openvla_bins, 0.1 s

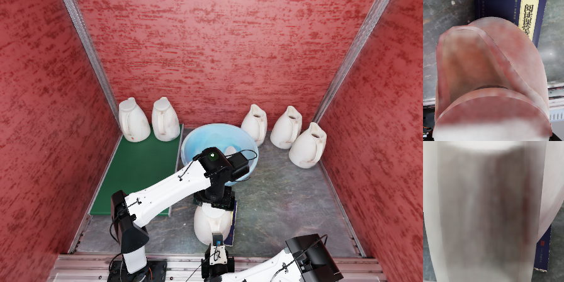R 12 370 682, -7 -24 97, 100 -4 6, 23. L 8 219 665, -1 66 75, 99 13 -10, 76. Camera 867, 3 -67 -74

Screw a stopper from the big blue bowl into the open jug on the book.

128 128 128 128 128 128 0 128 128 128 128 128 128 165
